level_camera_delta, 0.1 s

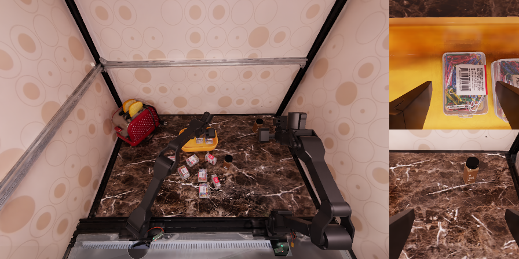R 363 591 477, 1 65 76, 100 -1 -1, 86. L 24 822 634, -1 89 46, 100 -2 4, 58. Camera 876, 0 77 64, 100 1 0

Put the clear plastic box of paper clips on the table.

R500500500500500500500 L502516501498500497502
